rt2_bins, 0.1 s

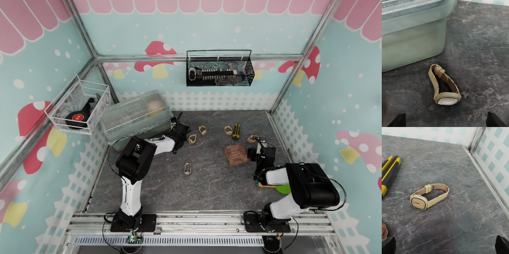R 365 -351 86, 88 -28 -38, -21 -95 21, 90. L 474 145 71, 76 18 -63, 23 -97 -1, 74. Camera -122 47 861, 64 0 -77, 0 -100 0

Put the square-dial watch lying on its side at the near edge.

0 128 128 128 128 128 128 0 128 128 127 128 128 128 50
